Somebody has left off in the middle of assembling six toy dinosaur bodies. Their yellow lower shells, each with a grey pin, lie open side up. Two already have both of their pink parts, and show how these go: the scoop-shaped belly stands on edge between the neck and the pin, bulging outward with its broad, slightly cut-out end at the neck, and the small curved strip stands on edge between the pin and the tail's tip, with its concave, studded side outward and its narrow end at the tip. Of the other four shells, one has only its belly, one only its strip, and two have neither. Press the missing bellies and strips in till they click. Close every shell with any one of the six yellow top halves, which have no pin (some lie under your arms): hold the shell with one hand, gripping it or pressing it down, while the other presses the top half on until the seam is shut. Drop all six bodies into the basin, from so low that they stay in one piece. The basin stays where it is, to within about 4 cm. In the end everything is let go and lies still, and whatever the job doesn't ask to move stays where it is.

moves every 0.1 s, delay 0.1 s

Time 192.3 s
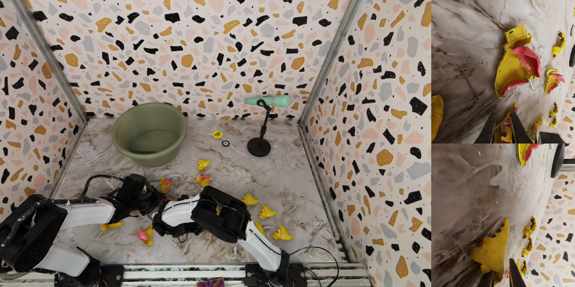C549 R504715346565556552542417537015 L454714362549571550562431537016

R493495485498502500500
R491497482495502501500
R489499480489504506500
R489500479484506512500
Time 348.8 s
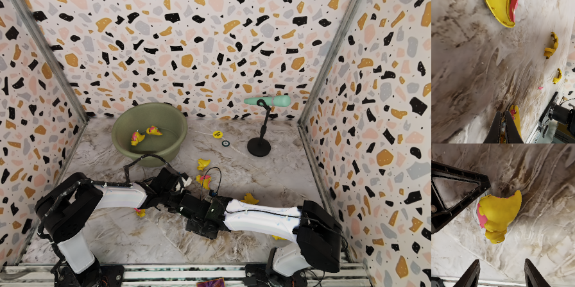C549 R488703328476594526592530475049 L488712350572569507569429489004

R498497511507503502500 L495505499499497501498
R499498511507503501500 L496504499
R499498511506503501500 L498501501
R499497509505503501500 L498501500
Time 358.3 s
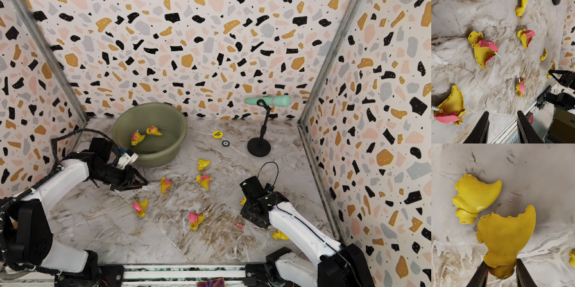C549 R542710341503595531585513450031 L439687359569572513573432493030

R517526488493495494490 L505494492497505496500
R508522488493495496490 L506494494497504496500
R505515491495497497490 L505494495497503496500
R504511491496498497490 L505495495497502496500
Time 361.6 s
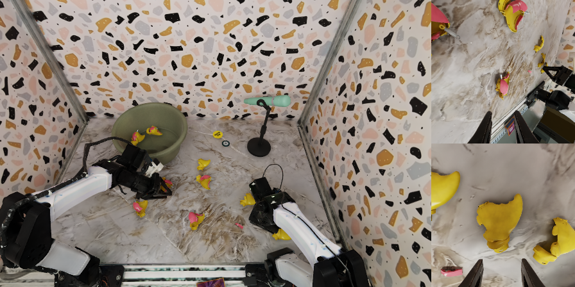C549 R549709335509597520588502452044 L466692350569572501572431501024

R497479501 L539543493493492503500
R498487501 L526535497496493503500
R498492501 L513518505500493502500
R497492503 L507509507502495501500
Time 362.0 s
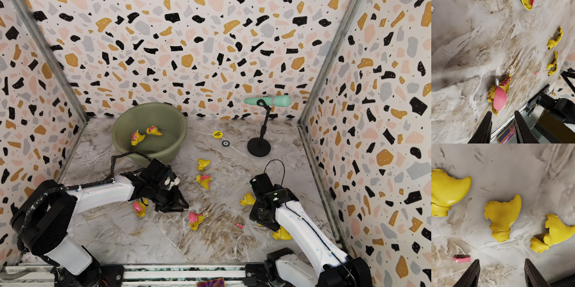C549 R549705335509597521588502452049 L478704345567574496574434510024

R497492505503501500500 L502506506502496501500
R497492506503501501500 L501507504501498502500
R498493506503501501500 L500508502501498502500
R499496503 L499509502501499503500
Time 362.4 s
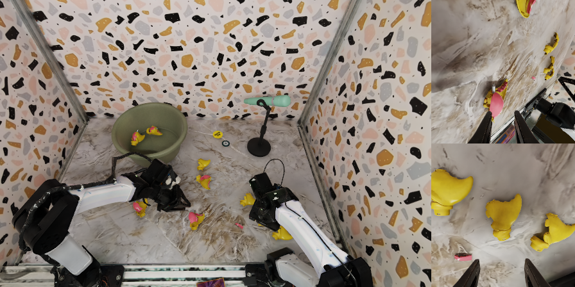C549 R548703335509597522588503452049 L479704346568574499573433512024

R500498501 L499508501
L499506500
L500503500
hold
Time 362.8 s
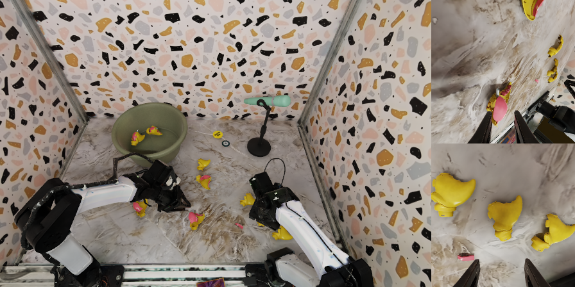C549 R548703335508597523587504451049 L479706347566575500575434512024

hold
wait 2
L505502503500501498500
L510504506500502497500
L515510509500502498500
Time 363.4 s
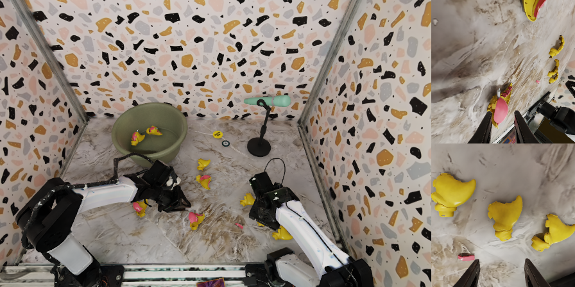C549 R548703336508597523587504451049 L479707347566575500575435512024

L520511512500502497500
L520506512501502496500
L517502511502501495500
L513499508502501496500
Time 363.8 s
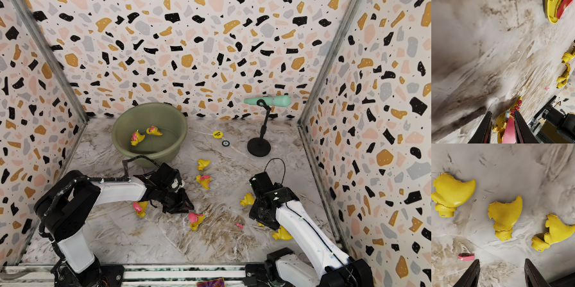C549 R548703336508597523587504451049 L482714348564577497576437512024

L511500505501501496500
L509500503501501497500
L507499502
L505499501
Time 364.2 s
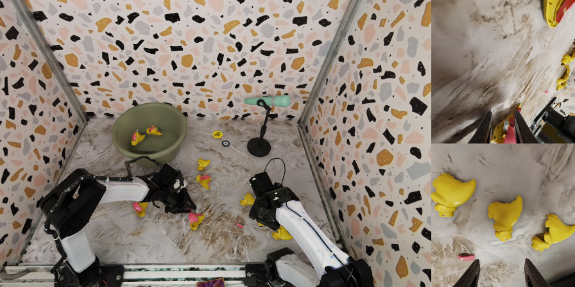C549 R548703336508597523587504451049 L484716349566575498575435511024

L503499500
hold
hold
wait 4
L501499500499500500477
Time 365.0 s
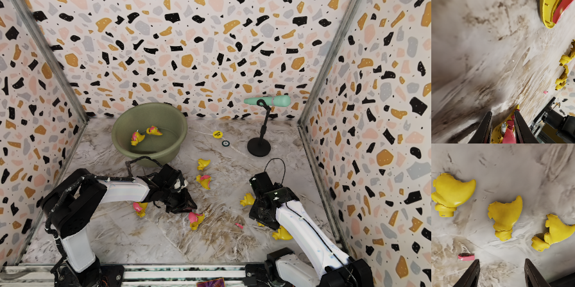C549 R548703336508597523587504451049 L485716350566575498575434511024

L501499500499501500477
L501499500499501499492
L501498500
L501498501
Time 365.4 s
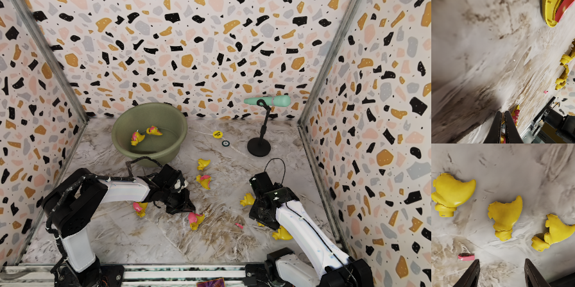C549 R548703336508597523587504451049 L485716349567575497574434511003

L501498501
L497499501501500503498
L493499500501500505498
L492496504507502510498
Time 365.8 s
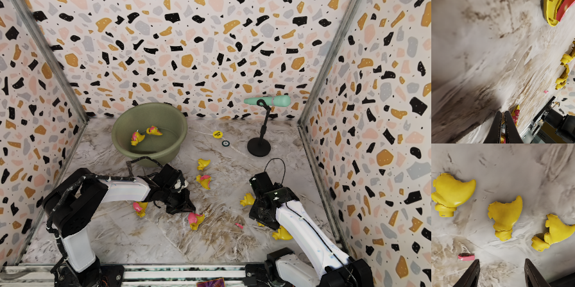C549 R548703336508597523587504451049 L485716349566575496575435512003

L491492508513503514498
L493487511522506519498
L493484513528508523498
L494480515532510526498
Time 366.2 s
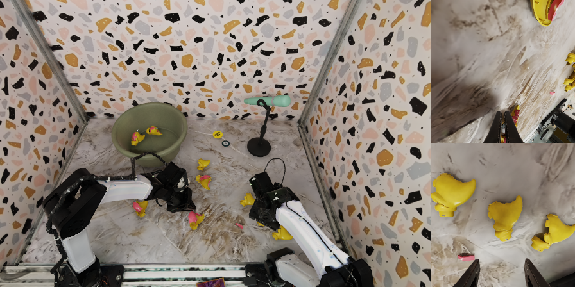C549 R548703336508597523587504451049 L485715350557582500582443501003

L495478517534510526498
L495477517535510527498
L494476517536510527498
L495475516536509527498
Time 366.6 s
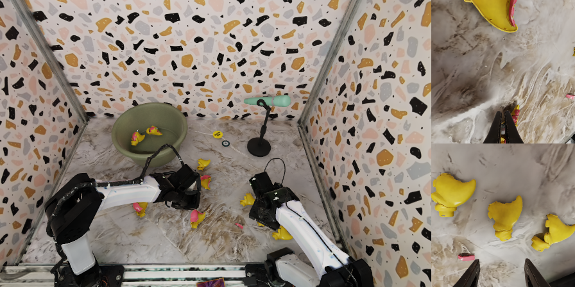C549 R548703336508597523587504451049 L488711351539590518591466475003

L495475517537508526498
L497476515537508526498
L498478513537507526498
L500481510537507526498
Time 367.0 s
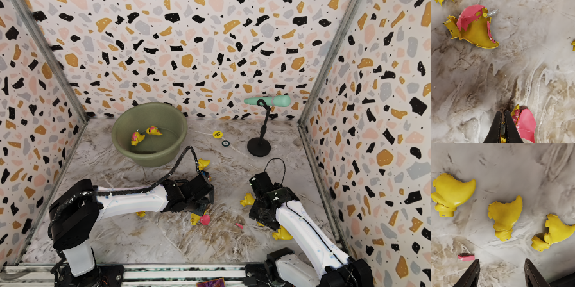C549 R548703336508597523587504451049 L491706351524587542590496456003

L500483507537507527498
L500485505538507527498
L502483505539507525498
L504483504539507524498
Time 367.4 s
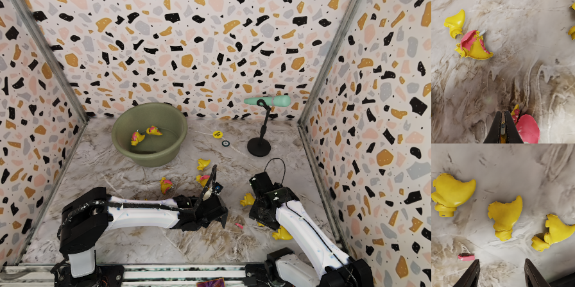C549 R548703336508597523587504451049 L495705348513575564579531448003

L505483503540506523498
L503490501537506523498
L500495498535506523498
L493494500528504519498
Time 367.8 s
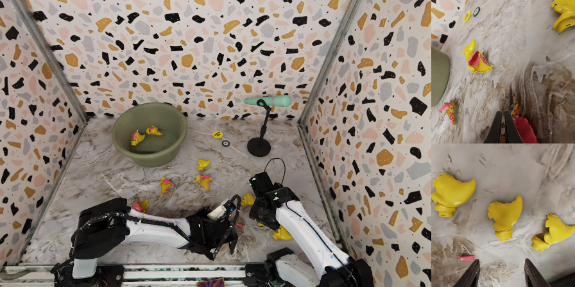C549 R548703336508597523587504451049 L500705344509555583562562452003

L488492502523503516498
L487484508516500510498
L487477512513497505498
L489473512510496501498
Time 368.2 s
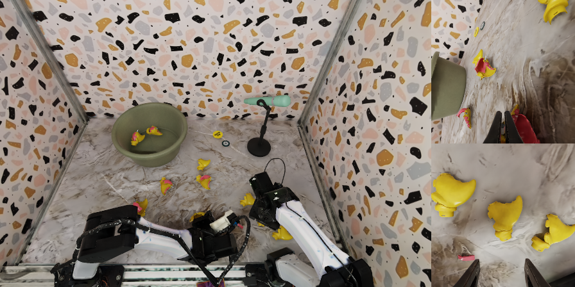C549 R548703336508597523587504451049 L499706343509544590547577458003

L488472512509495499498
L489473511509495498498
L489474509509495498498
L490477508508495498498
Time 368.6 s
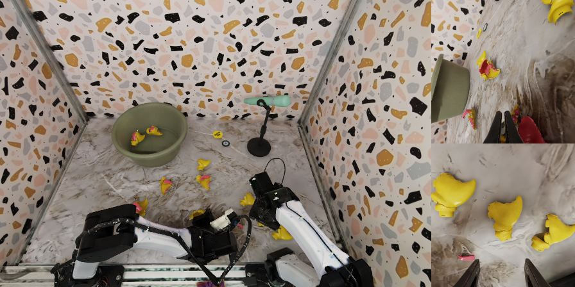C549 R548703336508597523587504451049 L499705344509542590546579459003

L490478508508495497498
L490478508508495497498
L490478508508495497498
L491481507507496498498
